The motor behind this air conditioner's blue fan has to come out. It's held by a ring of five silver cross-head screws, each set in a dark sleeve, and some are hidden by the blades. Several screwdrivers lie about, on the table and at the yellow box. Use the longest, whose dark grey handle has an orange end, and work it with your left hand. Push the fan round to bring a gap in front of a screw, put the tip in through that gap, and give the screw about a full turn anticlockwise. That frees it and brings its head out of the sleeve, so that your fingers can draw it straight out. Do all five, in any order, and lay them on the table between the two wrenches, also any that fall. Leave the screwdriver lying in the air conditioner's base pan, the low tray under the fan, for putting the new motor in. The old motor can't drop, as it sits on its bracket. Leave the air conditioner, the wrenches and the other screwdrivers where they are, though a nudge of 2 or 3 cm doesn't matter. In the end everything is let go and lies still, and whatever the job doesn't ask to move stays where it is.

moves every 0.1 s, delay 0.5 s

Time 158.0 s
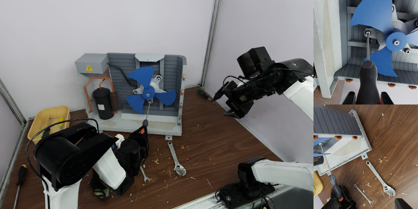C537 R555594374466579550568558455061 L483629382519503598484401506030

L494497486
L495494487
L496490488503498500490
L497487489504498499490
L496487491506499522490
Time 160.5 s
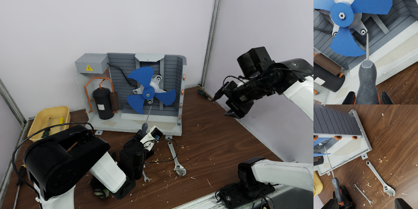C537 R555594374466579550568558455061 L481630378509512599573567486030

L499490500504498501490
L499492500503498500490
L500493499
L501496499
L500498499
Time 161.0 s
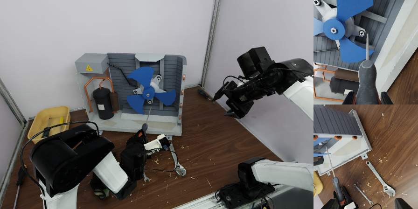C537 R555594374466579550568558455061 L481631379506510599530595489030

hold
hold
L500499500500499499490
L500499501500497499490
L501499501500497499490
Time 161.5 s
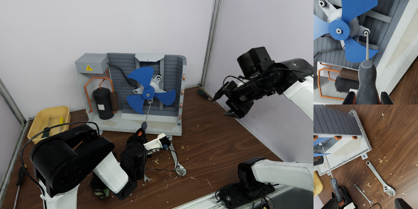C537 R555594374466579550568558455061 L481629378504507600528596492030

L501500502
L500503502
L499505502
L499505502
L499506502
L500506503
L500507503
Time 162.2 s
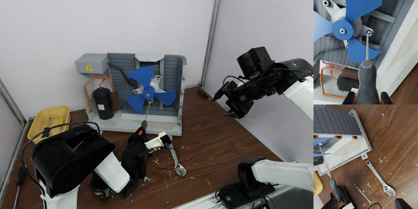C537 R555594374466579550568558455061 L481627379502505600529596494030

L500507503
L499509502497500501490
L499509502497500501490
L499510502497500501490
L500509502497500502490
L500510502497500502490
L500509502497500502490
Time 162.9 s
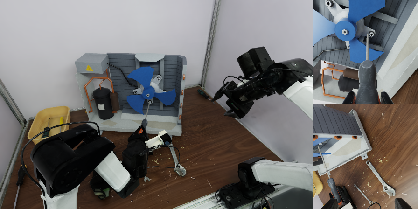C537 R555594374466579550568558455061 L482626379502504600530595495030

L500507502
L499503501
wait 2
L499499501
L499499501
L500499501
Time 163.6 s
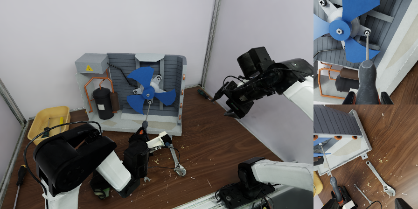C537 R555594374466579550568558455061 L482628380502507600528596493030

hold
hold
L500499501
hold
hold
hold
hold
L500500501
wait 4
L501501500
hold
L501501501
hold
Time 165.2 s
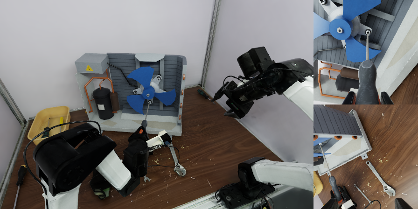C537 R555594374466579550568558455061 L481628381501507600529596493030

hold
hold
hold
hold
L500500501
L500500502
L500500503
L500500503
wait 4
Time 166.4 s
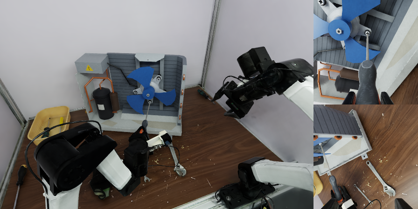C537 R555594374466579550568558455061 L482628381501507600529596493030

L500501500498499477490
L500501501496499454490
L500500501494498434490
L500499500492498425490
L500499500492498420490
L500499500491498417490
L499499500492498416490
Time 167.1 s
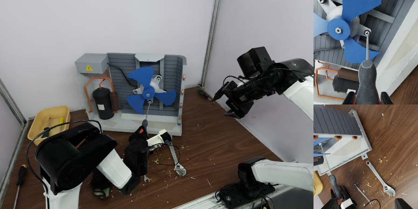C537 R555594374466579550568558455061 L482629382501507600537592493030

L499498500492499415490
L499498500492499415490
L499497500492498414490
L499494500493498414490
L498492500493497414490
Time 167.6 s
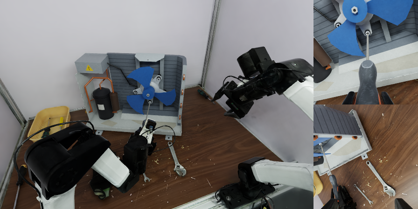C537 R555594374466579550568558455061 L482629382506513599595529490030

L496493500493496414490
L496494500493496414490
L495495500493495414490
L493496500492495415490
L492496499495496442490
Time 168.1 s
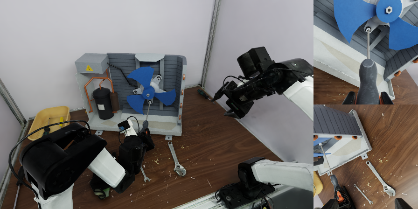C537 R555594374466579550568558455061 L483630381517513598575434495030

L492498497497497470490
L492500493499498488490
L492501490499498495490
L492501489500498497490
L492500488
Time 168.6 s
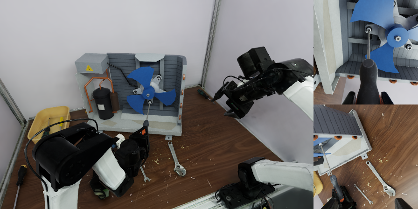C537 R555594374466579550568558455061 L484629381522504597493400505030

L493498487
L494495487
L495493488
L496491488503499498490
L497489489503500498490
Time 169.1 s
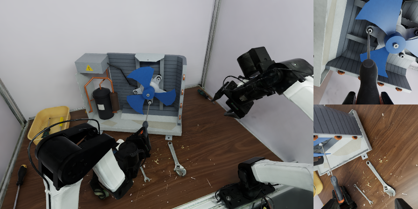C537 R555594374466579550568558455061 L483630380522502598469405509030

L496489490503500498490
L497487492503499498490
L497487493504499498490
L498487493504499498490
L498488493503500498490
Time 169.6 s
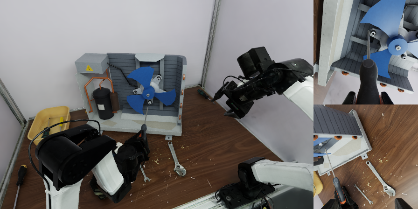C537 R555594374466579550568558455061 L482632378521504598469405511030

L498489494503500498490
L498491497503499498490
L499495499
hold
hold
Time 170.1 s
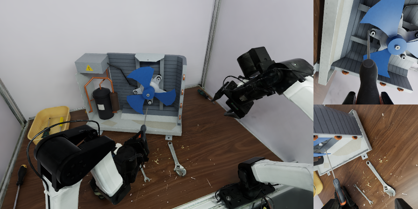C537 R555594374466579550568558455061 L482632377521504598469405511030

hold
L490499502502503507490
L480499505504505515490
L473497506505506522490
L472491507507507525490
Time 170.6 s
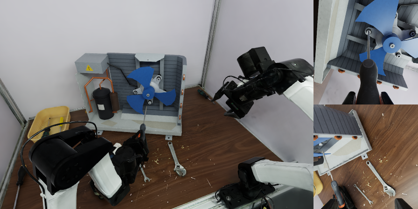C537 R555594374466579550568558455061 L481629376520502598468406508029

L480484504508508527490
L481483504507506528490
L483485503505504530490
L483489503502502532490
L483489503501500533490
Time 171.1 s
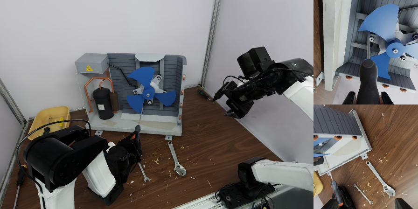C537 R555594374466579550568558455061 L474631377522505597482402509030

L484489503500500533490
L485488504499499533490
L486486505499499533490
L488482507499498533490
L489479508500497532490
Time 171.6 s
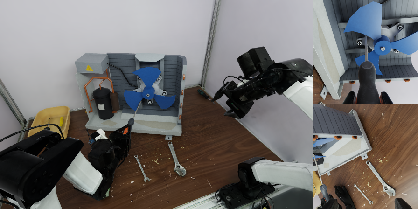C537 R555594374466579550568558455061 L467622377527501596512401498029

L492483508499498529490
L495494506496498526490
L497510504494498526490
L499519503494498526490
L500521503495499527490
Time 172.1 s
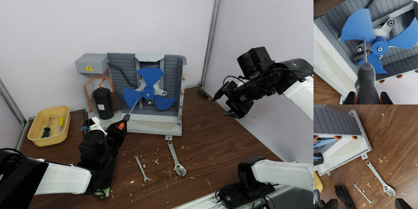C537 R555594374466579550568558455061 L463615377526506596543410493029

L502520503497499526490
L502518503496499520490
L502519503496499519490
L501518503497499519490
L501518503497499518490
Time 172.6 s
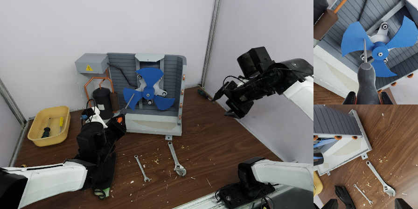C537 R555594374466579550568558455061 L461609378521508598569429491029

L501519502497499519490
L501519502497499519490
L500520502497499517490
L499519502496499513490
L498518502495499509490
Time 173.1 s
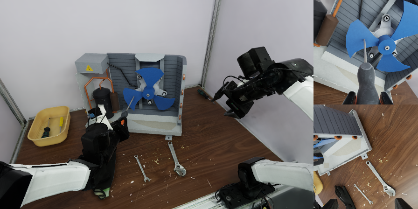C537 R555594374466579550568558455061 L462612378518510598583446490029

L498518502494499507490
L498517502494499505490
L498517502494499504490
L498516502494499504490
L499516502494500503490
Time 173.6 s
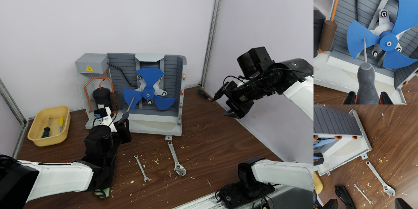C537 R555594374466579550568558455061 L463613378516510598591459489029

L499514502494500503490
L498514502494499503490
L498513502495499503490
L498513502495499502490
L498513502495499502490
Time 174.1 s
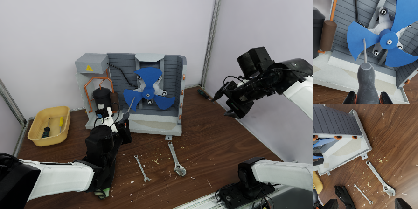C537 R555594374466579550568558455061 L463613378516510598592462489029

L497512502495499502490
L497511502495499502490
L497511502495499502490
L497511502495499502490
L497511501495499502490
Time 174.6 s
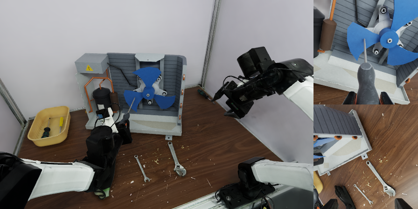C537 R555594374466579550568558455061 L464614378516511598592462489029

L497511501495499502490
L497511501495499502490
L497510501496499502490
L497508502496499501490
L497504502
L497501502
L499497502
L500493502
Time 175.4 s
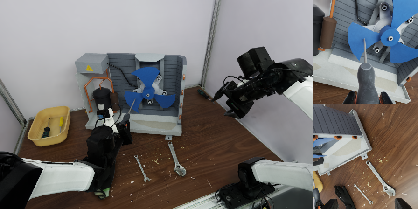C537 R555594374466579550568558455061 L464615378517513598592463489029

L501489502504500498490
L501489502504500498490
L501489502504500498490
L501491499504500499490
L500492496503500499490
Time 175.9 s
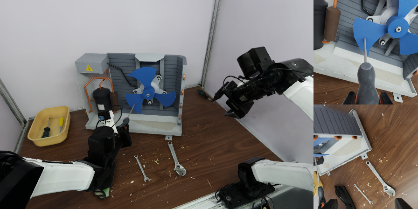C537 R555594374466579550568558455061 L463620377516519597593465492029

L500495490502500499490
L499498483501500500490
L499499478
L499503475
L502509477497503500490
L503511479497503501490
L503512480497503501490
L504512480497503501490
L503510483497503500490
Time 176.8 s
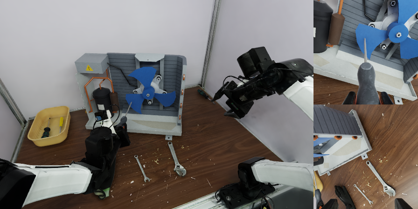C537 R555594374466579550568558455061 L461617375513516598593464494029

L503509485498503500490
L503510485498503500490
L504512486498503500490
L504511487498503500490
L504510489498503500490
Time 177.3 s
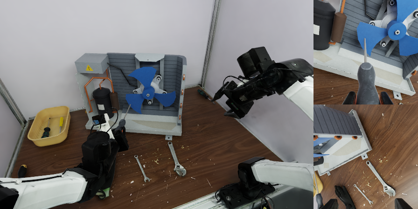C537 R555594374466579550568558455061 L460617371512517598593465494029

L504508490498503500490
L504509490498503500490
L505509490498503500490
L504508492498503500490
L503505496
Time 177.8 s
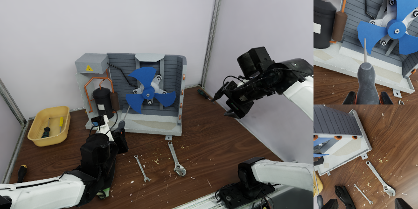C537 R555594374466579550568558455061 L460617369512517598593465495029

L502502498
hold
hold
hold
hold
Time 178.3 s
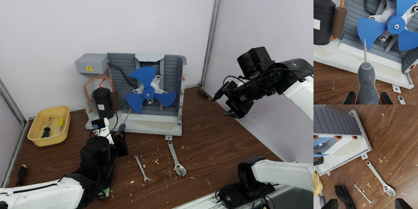C537 R555594374466579550568558455061 L460619367514519597593465494029

hold
hold
hold
L500500500502503516490
L500499500504505532490
L500500500505507545490
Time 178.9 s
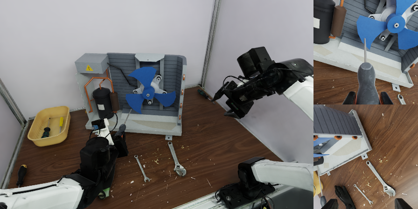C537 R555594374466579550568558455061 L461619367514519597593465493029

L500499501505508552490
L498499502506509555490
L497497502506508557490
L500476503510505544490
L503456504514503530490
L504442506517501519490
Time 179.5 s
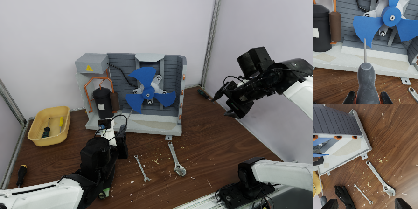C537 R555594374466579550568558455061 L461620366515520597599490487029

L504436508518499514490
L502447511515498516490
L500458513512498519490
L497471517509498523490
L497480520507498526490
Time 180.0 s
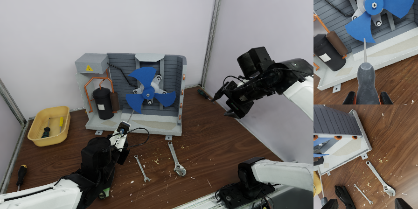C537 R555594374466579550568558455061 L463617365515520597588543478029

L497486523506498528490
L496486524506498529490
L497481524508499529490
L498477524509500528490
L501473522509501528490
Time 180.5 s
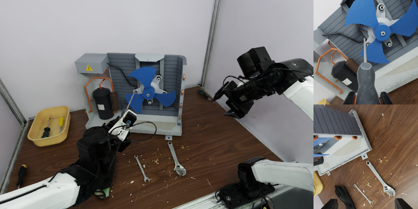C537 R555594374466579550568558455061 L465602368515507599576563484029

L503471521509501528490
L508468516509501528490
L511469512508500529490
L514473508507500530490
L516477506505499530490
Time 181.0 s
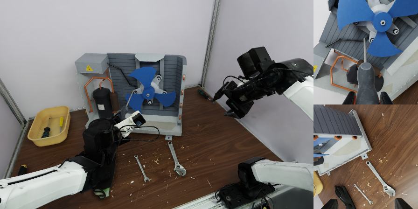C537 R555594374466579550568558455061 L463603375511511599548586486029

L509484506504498522490
L502489507502497514490
L499490507502497507490
L500490506502498503490
L500490506502498501490
